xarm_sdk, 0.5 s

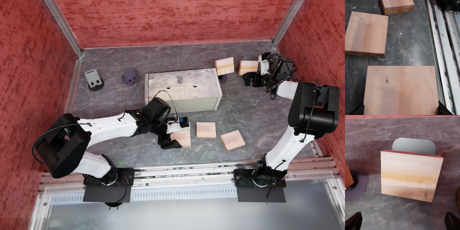R 473 -345 81, 76 21 -61, 19 -98 -9, 94. L 150 21 72, -9 -70 -71, -99 -2 14, 73. Camera -138 35 845, 46 2 -89, 1 -100 -1
right.set_servo_cartesian([473.5, -345.4, 80.6, -171.3, -51.5, 4.3])
right.set_gripper_position(841)
left.set_servo_cartesian([150.4, 20.8, 71.8, 168.8, -43.6, -81.4])
left.set_gripper_position(646)

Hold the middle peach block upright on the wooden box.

right.set_servo_cartesian([410.3, -303.4, 124.5, -168.4, -59.9, 14.1])
right.set_gripper_position(850)
left.set_servo_cartesian([159.2, 16.4, 112.4, 144.8, -46.7, -57.9])
left.set_gripper_position(278)
